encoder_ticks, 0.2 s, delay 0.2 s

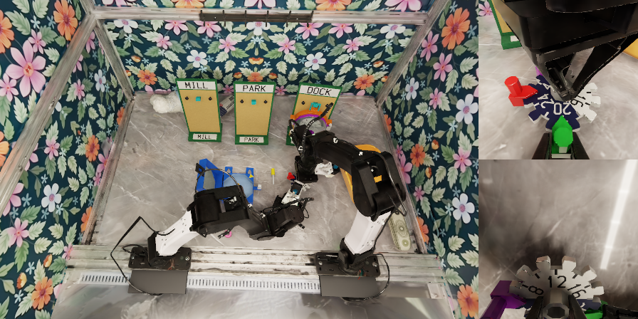R joints 24 103 68 -54 0 110, 289 -177 51, -1 0 -100, -100 -6 1, 21. L joints -76 130 60 44 -46 -19, 239 -151 39, 85 -42 -32, -45 -89 -2, 16. Camera -187 37 990, 51 2 -86, 3 -100 0
2321,3225,2817,1430,2046,3304,21,1179,3524,2728,2544,1527,1831,16

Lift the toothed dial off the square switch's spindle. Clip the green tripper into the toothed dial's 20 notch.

2327,3223,2815,1418,2045,3353,10,1185,3519,2734,2537,1528,1824,13
